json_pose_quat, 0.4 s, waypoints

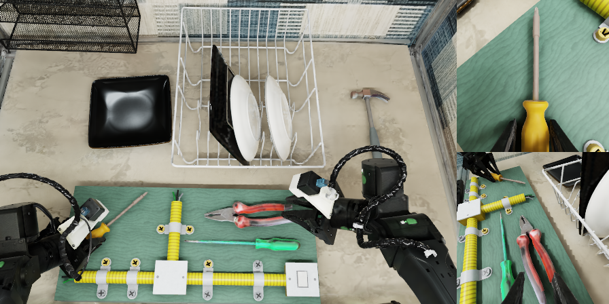R 229 -152 144, 28 80 -54, 92 -38 -9, 30. L 201 249 60, 43 -42 -80, -71 -70 -2, 34. Camera 14 -6 881, 42 -3 -91, -3 -100 2
{"right": {"position": [0.229, -0.152, 0.144], "rotation": [0.298, -0.740, -0.470, -0.377], "gripper": 0.030}, "left": {"position": [0.201, 0.249, 0.060], "rotation": [0.114, 0.873, -0.371, 0.297], "gripper": 0.034}}

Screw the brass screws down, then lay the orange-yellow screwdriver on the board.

{"left": {"position": [0.199, 0.246, 0.084], "rotation": [0.128, 0.869, -0.373, 0.300], "gripper": 0.044}}
